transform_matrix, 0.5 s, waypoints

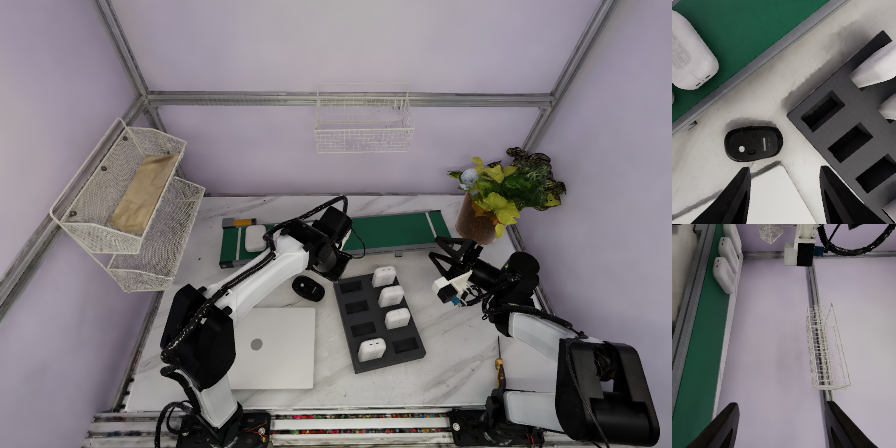R 344 -192 229, 63 78 -1, 2 0 100, 61. L 339 70 161, 36 -14 -92, -51 -86 -7, 47. Camera -119 70 887, 64 -2 -77, -2 -100 1
right matrix: -0.777 0.018 0.629 0.344 0.629 -0.003 0.777 -0.192 0.016 1.000 -0.009 0.229; gripper: 0.061
left matrix: 0.782 -0.506 0.363 0.339 -0.491 -0.860 -0.140 0.070 0.383 -0.069 -0.921 0.161; gripper: 0.047

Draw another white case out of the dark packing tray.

right matrix: -0.777 0.019 0.629 0.344 0.629 -0.003 0.777 -0.192 0.016 1.000 -0.010 0.229; gripper: 0.060
left matrix: 0.338 -0.938 0.078 0.188 -0.916 -0.347 -0.203 0.016 0.218 -0.003 -0.976 0.166
